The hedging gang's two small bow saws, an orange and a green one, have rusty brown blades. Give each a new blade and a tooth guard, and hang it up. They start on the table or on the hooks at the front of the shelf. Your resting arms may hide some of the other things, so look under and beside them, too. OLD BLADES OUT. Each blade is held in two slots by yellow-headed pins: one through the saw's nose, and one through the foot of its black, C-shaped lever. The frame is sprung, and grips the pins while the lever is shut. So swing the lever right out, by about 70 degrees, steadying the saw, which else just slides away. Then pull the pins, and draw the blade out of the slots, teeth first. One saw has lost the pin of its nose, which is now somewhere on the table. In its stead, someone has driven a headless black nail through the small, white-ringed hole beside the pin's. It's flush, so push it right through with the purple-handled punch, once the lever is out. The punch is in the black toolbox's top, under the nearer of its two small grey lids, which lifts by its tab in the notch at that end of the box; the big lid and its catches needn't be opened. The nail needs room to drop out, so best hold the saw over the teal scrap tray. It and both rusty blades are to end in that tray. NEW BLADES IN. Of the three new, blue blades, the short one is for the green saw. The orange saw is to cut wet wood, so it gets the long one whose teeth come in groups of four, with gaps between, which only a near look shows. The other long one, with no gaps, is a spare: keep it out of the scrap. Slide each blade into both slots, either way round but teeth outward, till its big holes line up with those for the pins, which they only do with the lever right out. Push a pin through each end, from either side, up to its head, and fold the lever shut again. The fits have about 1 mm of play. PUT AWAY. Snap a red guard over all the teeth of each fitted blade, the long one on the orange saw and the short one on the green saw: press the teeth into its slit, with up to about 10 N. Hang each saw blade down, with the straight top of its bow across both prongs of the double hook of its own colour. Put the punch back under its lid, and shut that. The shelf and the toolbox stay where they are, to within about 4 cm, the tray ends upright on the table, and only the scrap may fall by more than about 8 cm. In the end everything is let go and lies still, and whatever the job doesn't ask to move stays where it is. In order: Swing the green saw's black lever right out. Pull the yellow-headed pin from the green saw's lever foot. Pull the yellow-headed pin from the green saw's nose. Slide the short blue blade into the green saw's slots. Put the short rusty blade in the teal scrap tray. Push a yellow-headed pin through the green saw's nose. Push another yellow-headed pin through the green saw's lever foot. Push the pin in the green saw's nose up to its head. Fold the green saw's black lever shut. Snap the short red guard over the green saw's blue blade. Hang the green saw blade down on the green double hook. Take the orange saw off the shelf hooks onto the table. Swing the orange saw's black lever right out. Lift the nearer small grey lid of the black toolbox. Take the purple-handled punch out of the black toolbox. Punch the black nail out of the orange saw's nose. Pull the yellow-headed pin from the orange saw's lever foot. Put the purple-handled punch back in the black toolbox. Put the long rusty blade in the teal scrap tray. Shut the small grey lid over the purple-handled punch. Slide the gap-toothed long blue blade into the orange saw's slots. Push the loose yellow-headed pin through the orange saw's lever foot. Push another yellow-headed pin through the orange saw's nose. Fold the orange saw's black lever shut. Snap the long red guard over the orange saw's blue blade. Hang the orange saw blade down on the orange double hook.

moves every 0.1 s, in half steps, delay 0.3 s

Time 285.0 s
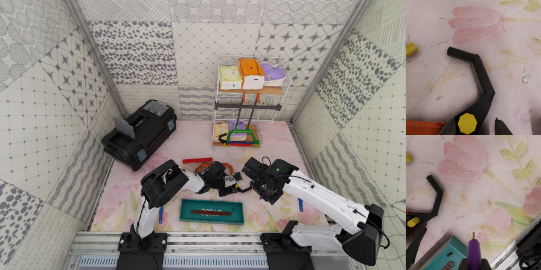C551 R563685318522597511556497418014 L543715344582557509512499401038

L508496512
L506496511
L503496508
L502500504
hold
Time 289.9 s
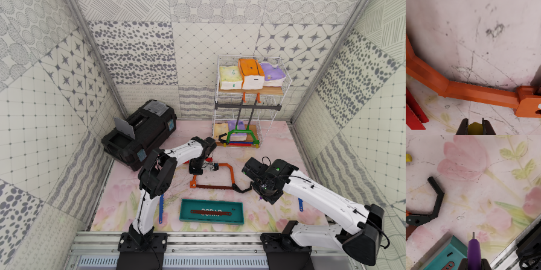C551 R563685318522597511556497418014 L489711365479598507501508400014

L459514486490504518490
L465510486490502515490
L466512484488502514490
L467516483488502514490
L467518483488502514490
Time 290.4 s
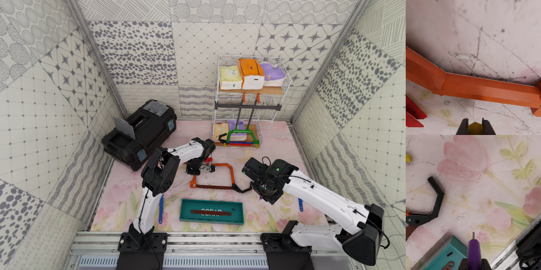C551 R563685318522597511556497418014 L484714366469595508499508400014

L469520481490502512490
L467518480490502512490
L467514480490502512490
L467508483490502512490
L469504484490502512490
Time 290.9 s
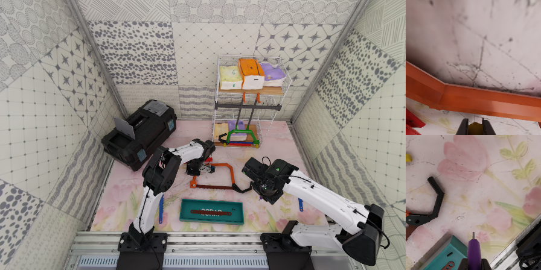C551 R563685318522597511556497418014 L484717366469595508499508400014

L469504481488502514490
L467502480488502514490
L467502480488502514490
L470500480488502511490
L476500482489502509490
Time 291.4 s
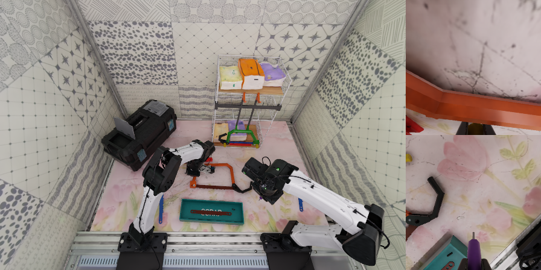C551 R563685318522597511556497418014 L484718366469595508499508400014

L485500487492500506490
L494500492
L498498496
hold
L503498503
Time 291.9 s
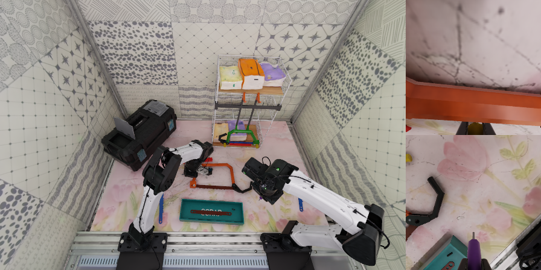C551 R563685318522597511556497418014 L480719364464593504498503400014

L503498503
L505498504
L503498503
L503498503
L505498504
L503498503
L503498503
L503498503
L503498503
L503498503
L503498503
L503498503
R488498508505500507490 L503498503501500498523
R477496514511502515490 L503498503501500498523
R460494529521502528490 L503498503501500498519
R443492538530504539490 L503498503
